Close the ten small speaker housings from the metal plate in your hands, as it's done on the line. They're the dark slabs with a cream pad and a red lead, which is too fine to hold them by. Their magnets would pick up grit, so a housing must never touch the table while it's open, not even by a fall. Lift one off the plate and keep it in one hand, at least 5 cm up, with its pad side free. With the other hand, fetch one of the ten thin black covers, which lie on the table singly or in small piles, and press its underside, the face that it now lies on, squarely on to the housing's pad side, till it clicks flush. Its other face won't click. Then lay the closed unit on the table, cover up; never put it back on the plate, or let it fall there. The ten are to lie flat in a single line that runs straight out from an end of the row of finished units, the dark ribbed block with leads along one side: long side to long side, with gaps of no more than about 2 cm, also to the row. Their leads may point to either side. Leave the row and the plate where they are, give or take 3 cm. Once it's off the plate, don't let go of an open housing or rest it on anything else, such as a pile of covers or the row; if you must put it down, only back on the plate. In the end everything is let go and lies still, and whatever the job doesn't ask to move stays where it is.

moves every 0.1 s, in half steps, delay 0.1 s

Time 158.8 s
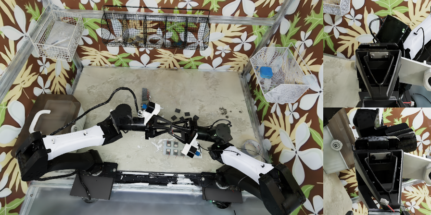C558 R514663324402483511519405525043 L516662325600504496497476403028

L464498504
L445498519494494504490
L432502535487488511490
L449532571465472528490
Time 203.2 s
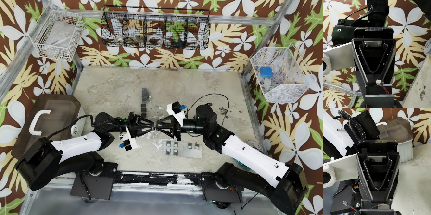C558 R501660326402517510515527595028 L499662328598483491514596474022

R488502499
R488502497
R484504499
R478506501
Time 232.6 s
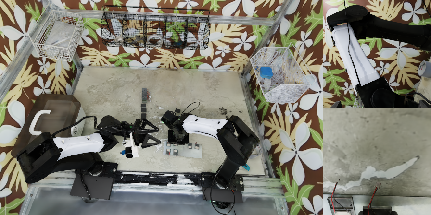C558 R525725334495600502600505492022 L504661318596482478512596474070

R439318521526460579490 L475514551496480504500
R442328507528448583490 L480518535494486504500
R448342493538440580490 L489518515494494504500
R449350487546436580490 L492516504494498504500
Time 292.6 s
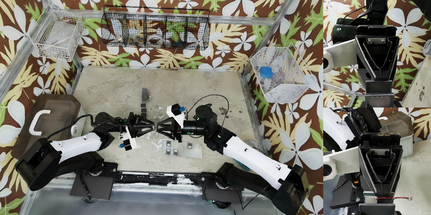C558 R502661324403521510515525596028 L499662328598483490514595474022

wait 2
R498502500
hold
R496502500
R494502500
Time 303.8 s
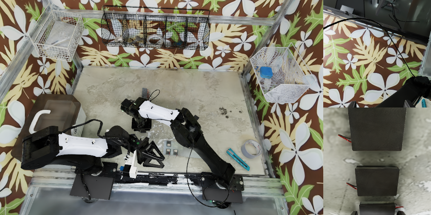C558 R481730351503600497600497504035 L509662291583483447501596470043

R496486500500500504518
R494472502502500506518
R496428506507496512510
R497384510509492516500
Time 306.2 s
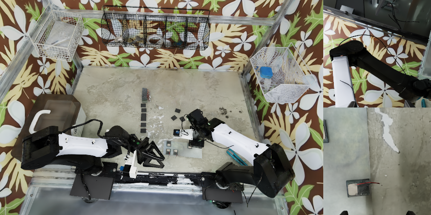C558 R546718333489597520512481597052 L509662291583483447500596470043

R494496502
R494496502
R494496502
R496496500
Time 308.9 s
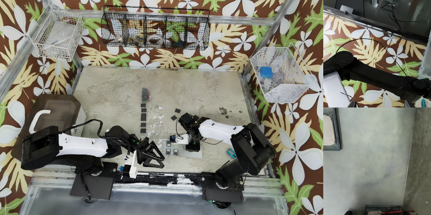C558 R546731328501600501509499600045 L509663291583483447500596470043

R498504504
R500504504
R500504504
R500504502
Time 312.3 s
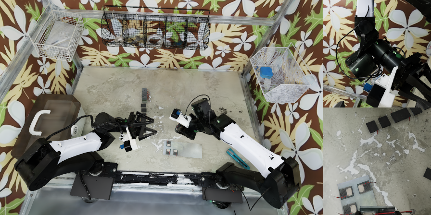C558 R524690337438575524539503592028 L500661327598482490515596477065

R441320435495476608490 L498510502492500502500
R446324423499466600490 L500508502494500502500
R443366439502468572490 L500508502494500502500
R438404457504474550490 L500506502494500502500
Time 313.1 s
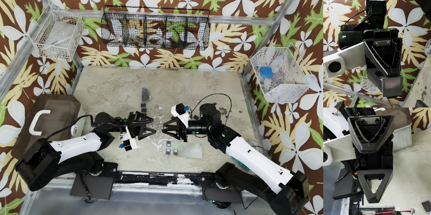C558 R507664325404525508516529594028 L499662328598483490514596475065

R500468502510502509490
R502472500510502507490
R504472500510502507490
R504474500510500507490
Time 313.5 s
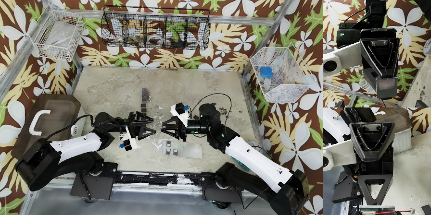C558 R506663325403524509516529594028 L499662328598483491514596474065

R504476498508500506490
R502480498506500506490
R502486498
R500492500
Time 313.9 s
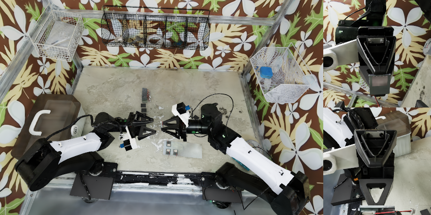C558 R506661325403521510515526595028 L499662328598484491514596474065

hold
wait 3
R492502500
R486502501
R478504501
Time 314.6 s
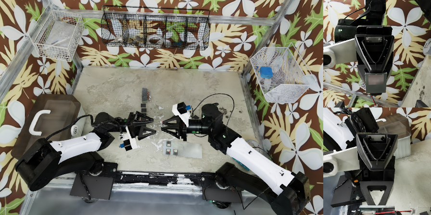C558 R506660325402520510515525596028 L499662328598484491514596474065

R476506503
R476504505
R480502507
R482500507
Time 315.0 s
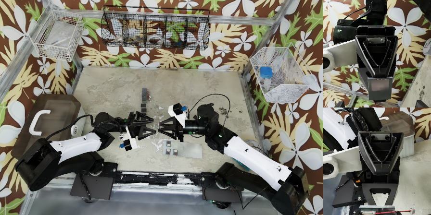C558 R503661324402520508513526596028 L499662328598484491514596474065

R482500507
R484500507
R484500507
R486498507
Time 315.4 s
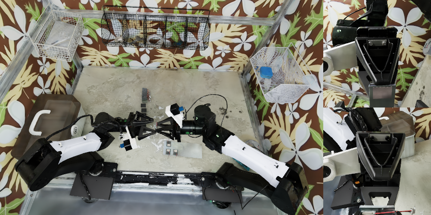C558 R500662325402520508514526596028 L499662328598484491514596474065

R488498505
R490498504
R490496504
R492496504
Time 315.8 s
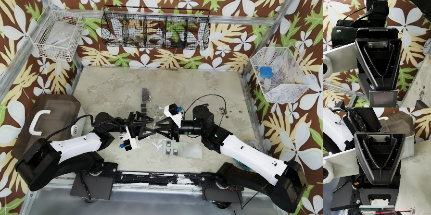C558 R499662325402520509514526596028 L499662328598484491514596474065

R494496504
R496496504
R496496504
R496496504
R496496502
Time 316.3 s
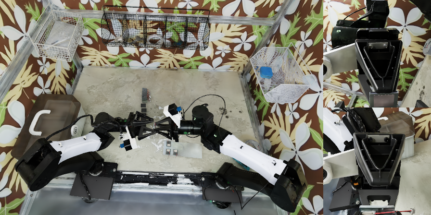C558 R499663325403520509514526595028 L499662328598484491514596474065

R498494502
R498494502
R500494502
hold
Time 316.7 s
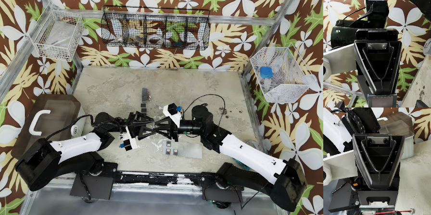C558 R498662325402520509514526596028 L499662328598484491514596474065

hold
hold
hold
L500500500500500498460
L500500500500500498460
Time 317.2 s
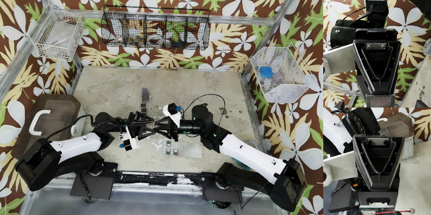C558 R498662325402520509514526596028 L499662328598484491513596474055

L500498500500500498464
L498496498500500498484
L498498498500500498488
L498498498500500500488
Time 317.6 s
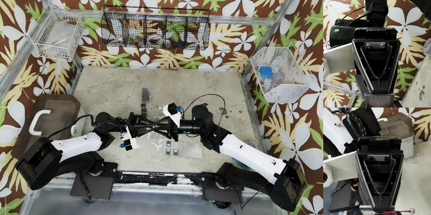C558 R498662325402520509514526596028 L500663328598484491514596474022

L498498498500500500488
hold
hold
hold
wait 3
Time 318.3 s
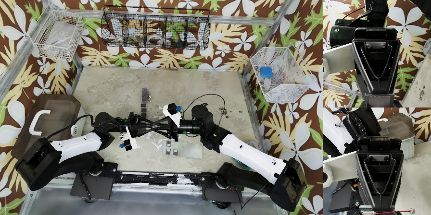C558 R498662325402520509514526596028 L500662328598484491514596474022

hold
R500504498500500498514
R500504498500500498507
hold
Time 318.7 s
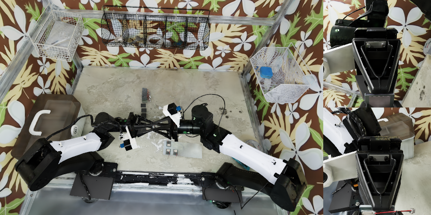C558 R498662325402520509514526596034 L499662328598483491514596474022

hold
L502504500
L502504500
L502504500
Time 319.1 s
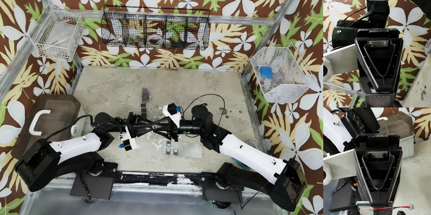C558 R498662325403521509515526595035 L499662328598483491514596475022

R516496499502500500519 L502504500
R532492496502500500519 L502504500
R552490505494504498511
R565492513486506495500
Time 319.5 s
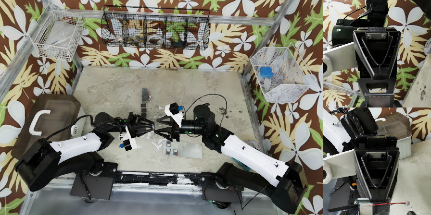C558 R501661326403520512517525595054 L499662328598483491514596475022

R553506549463520484500
R534512580445530475500
R519528605428542468500
R520548617420552464500
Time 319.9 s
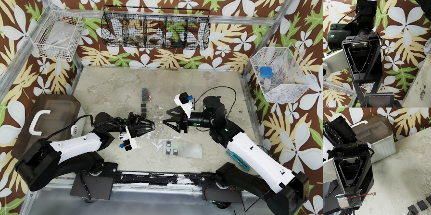C558 R509656337406527522531534589054 L499662328598483491514596474022

R526580621414560458500
R532588617416564458500
R540598614420568456500
R548610610422570454500
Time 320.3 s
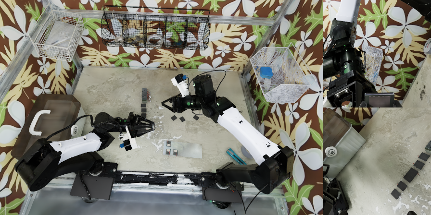C558 R510663358422554531561553559054 L499662328598483491514596474022

R557624601425572450500
R563632595429574447500
R572648583433574441500
R580656574437574439500
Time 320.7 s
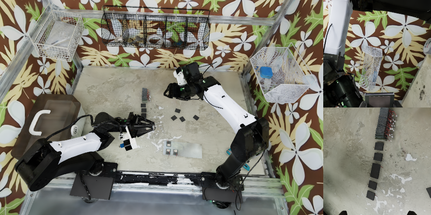C558 R515679378449580531586549516054 L499662328598484491514596474022

R583664556445568439500
R582664540451560440500
R567644513462544454500
R550620498470530465500
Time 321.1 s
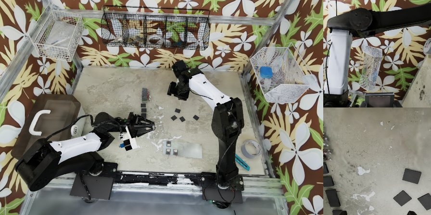C558 R524703390481596519595523479054 L499662328598484491514596474022

R535586486479518477500
R525564487483512485500
R519546487487508489500
R517536487490506491500
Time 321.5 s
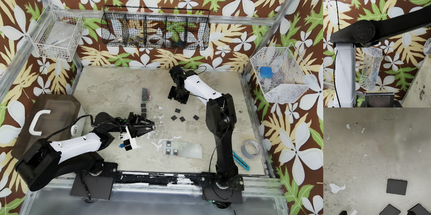C558 R527713391492599513595512471054 L499662328598484491514596474022

R515532487490506493500
R515530487490504493500
R513530487490504493500
R513530487490504493500
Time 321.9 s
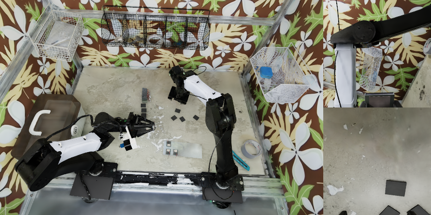C558 R527714391492599513595511470054 L499662328598484491514596474022

R513528487490504495500
R511518487492504496500
R508508492
R504504492
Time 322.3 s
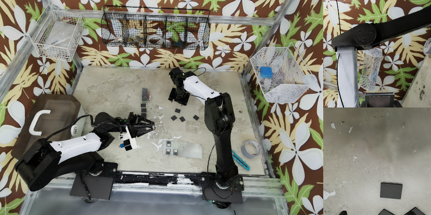C558 R529717390495599509594508468054 L499662328598484491514596474022

R502504494
R500504494
hold
hold
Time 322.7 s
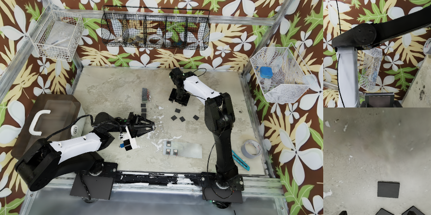C558 R529718389495600508594507468054 L499662328598484491514596474022

hold
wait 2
R502514498498500498492
R506530496494500496492
R508550492490500495500
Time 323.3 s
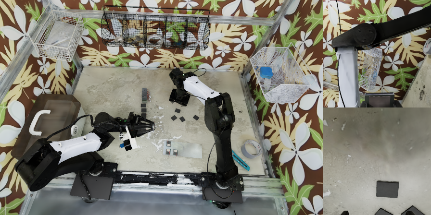C558 R530718389496600507594506467049 L499662328598484491514596474022

R507564490486500493500
R505560490488500495500
R506546494492500494500
R504528498496500496500
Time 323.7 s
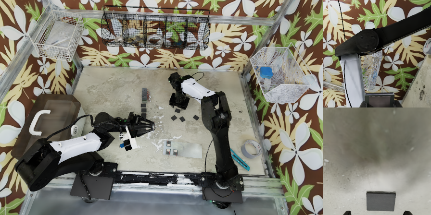C558 R531727386499600500594500467047 L499662328598484491514596474022

R502518502
R500516502498500498500
R500516502
R500516502
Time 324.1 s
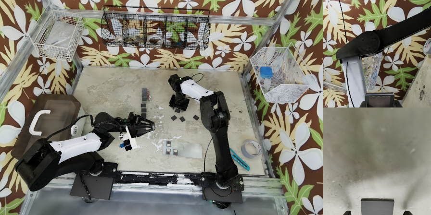C558 R531730386501600498594499467047 L499662328598484491514596474022

R500514502
R500508504
R500508504
R500506504
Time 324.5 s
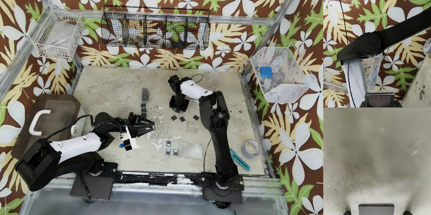C558 R531731385501600497594498467047 L499662328598484491514596474022

R500506504
R500506504
R500506504
R500506502
R500506502
R500506500
R500506500
R500506500
R500506500
R502506500
R502506500498500500484
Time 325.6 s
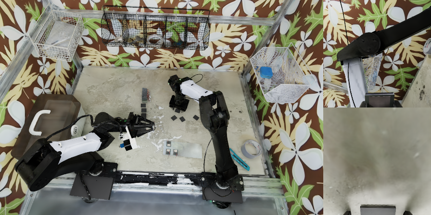C558 R531731386501600498595499467047 L499662328598484491514596474022

R502504500498500500484
R502504496498500498492
R504500496
R504500496
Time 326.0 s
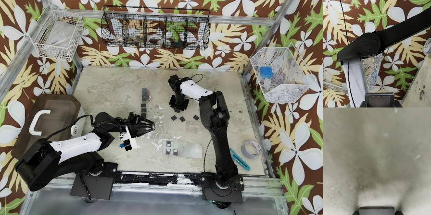C558 R531731386500600498594499467031 L499662328598484491514596474022

R502500496
R502502496496500500495
R502500496498500500495
R502500496
R502502496
R502502496
R502502496
R500486500500500500487
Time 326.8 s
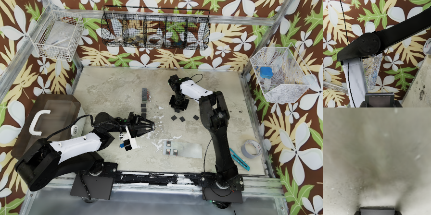C558 R531731386500600498594499467028 L499662328598484491514596474022

R498472504504500502487
R492428508510498507488
R489384515515498511488
R478330505521488525488
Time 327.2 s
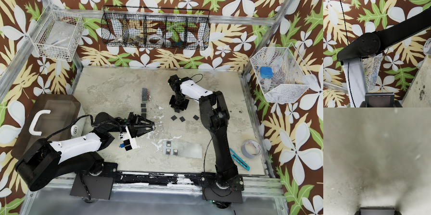C558 R531731386501600498594499467028 L499662328598484491514596474022

R466280502530480541490
R455256480541468556490
R450258460545458566490
R449286432550446570490
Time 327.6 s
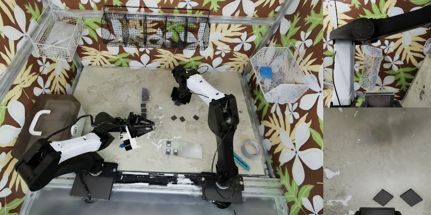C558 R528706385486599509595516475028 L499662328598484491514596474022

R444308421556438571490
R443328411564432569490
R441330409572430571490
R445338401579428568490
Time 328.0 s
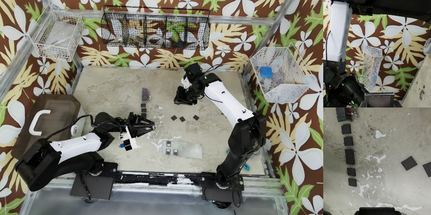C558 R525684370455587519589545504028 L499662328598484491514596474022

R451346396585428566490
R456362388591426564490
R460374382595426561490
R464390374599426557490
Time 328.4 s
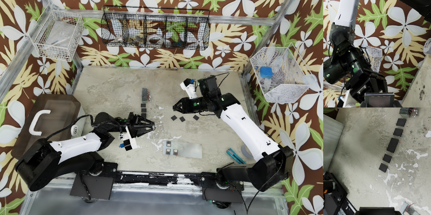C558 R521671352427564524567560544028 L499662328598484491514596474022

R467402367601428555490
R466416376599432551490
R462428378596436547490
R448436414576450538490
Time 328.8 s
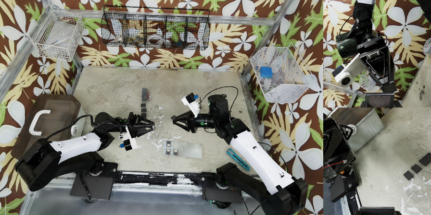C558 R519667334410539519538548579028 L499662328598484491514596474022

R439442445560464531490
R445438475543478524490
R457444490535488520490
R478448497527496517490
